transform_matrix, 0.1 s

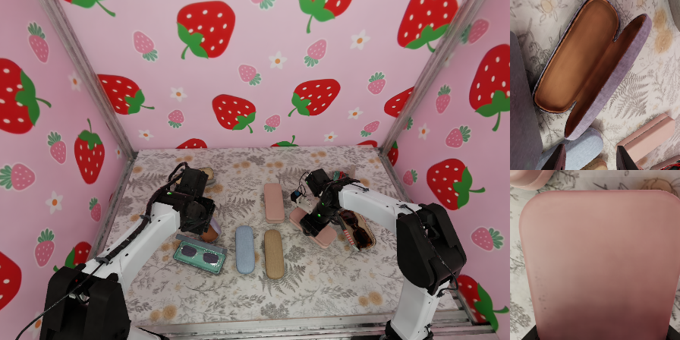R 352 -157 37, 9 9 -99, 66 -75 -1, 69. L 346 196 124, 38 -14 -91, 86 -32 40, 40. Camera -43 74 805, 65 -4 -76, -4 -100 2
right matrix: 0.741 0.665 0.092 0.352 0.659 -0.747 0.089 -0.157 0.128 -0.006 -0.992 0.037; gripper: 0.069
left matrix: 0.347 0.858 0.379 0.346 0.938 -0.318 -0.140 0.196 0.000 0.404 -0.915 0.124; gripper: 0.040

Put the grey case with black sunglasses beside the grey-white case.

right matrix: 0.892 0.434 0.124 0.392 0.429 -0.901 0.065 -0.155 0.140 -0.004 -0.990 0.047; gripper: 0.047
